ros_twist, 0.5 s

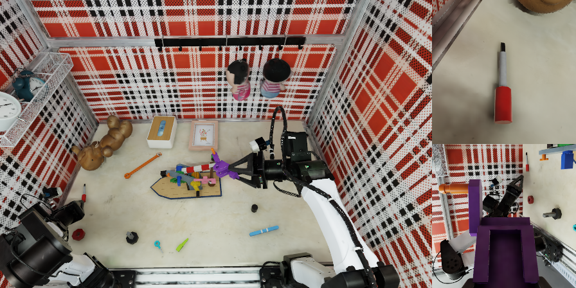R 232 -120 314, 14 95 -29, -4 -29 -96, 40. L 259 477 47, 79 11 -60, 32 -91 26, 33. Camera -133 -64 879, 64 0 -77, -1 -100 -1

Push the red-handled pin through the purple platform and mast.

right_twist: {linear: {x: 0.000, y: 0.000, z: 0.000}, angular: {x: 0.00, y: 0.00, z: 0.00}}
right_gripper: {position: 0.000}
left_twist: {linear: {x: 0.051, y: 0.006, z: -0.051}, angular: {x: -0.02, y: 0.00, z: 0.00}}
left_gripper: {position: 0.032}
